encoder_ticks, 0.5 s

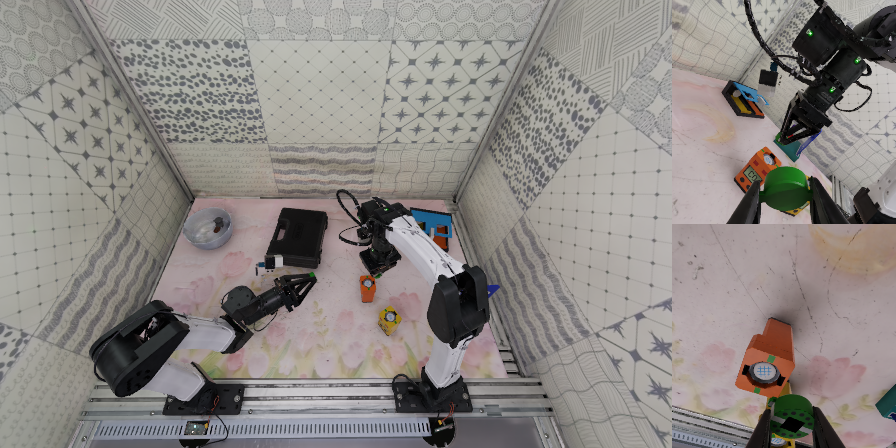R joints 24 104 94 -81 0 0, 304 -171 144, -3 -1 -100, 40 -92 -1, 29. L joints -38 87 17 75 22 -40, 255 26 188, 49 -87 8, -69 -33 64, 35. Camera -106 -40 878, 63 -1 -78, -1 -100 1
2321,3232,3122,1122,2049,2044,29,1613,3034,2238,2898,2299,1591,35

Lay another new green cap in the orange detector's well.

2359,3206,3067,1171,2053,2013,18,1613,3028,2223,2963,2259,1588,24
